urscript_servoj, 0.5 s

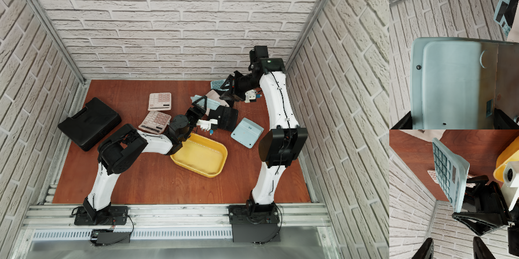R joints 3 112 120 -78 -39 103, 421 -180 274, 24 64 -73, -97 14 -20, 44. L joints -48 126 69 62 -19 110, 438 -99 188, 87 -48 8, 21 24 -95, 77. Camera -122 -48 911, 50 -2 -86, -1 -100 2
servoj([0.0449, 1.9466, 2.0966, -1.3590, -0.6759, 1.7979]) # right
rq_move(134) # right
servoj([-0.8292, 2.2014, 1.2044, 1.0839, -0.3297, 1.9207]) # left
rq_move(45) # left

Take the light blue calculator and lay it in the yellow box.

servoj([0.0207, 1.8503, 1.8405, -1.1713, -0.7137, 1.8318]) # right
servoj([-0.8274, 2.1545, 1.1874, 1.1263, -0.3574, 1.9232]) # left
rq_move(91) # left
